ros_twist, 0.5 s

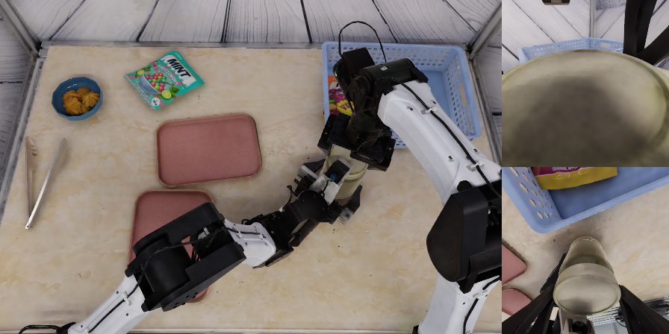R 369 -190 124, -1 0 -100, -40 -92 1, 78. L 360 -185 45, 73 -63 -24, -66 -75 -2, 86. Camera 6 12 856, 42 -1 -91, 0 -100 1

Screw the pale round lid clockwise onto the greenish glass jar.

right_twist: {linear: {x: 0.000, y: 0.000, z: 0.000}, angular: {x: 0.00, y: 0.00, z: 0.00}}
right_gripper: {position: 0.075}
left_twist: {linear: {x: 0.000, y: 0.000, z: -0.001}, angular: {x: 0.00, y: 0.00, z: -0.01}}
left_gripper: {position: 0.075}
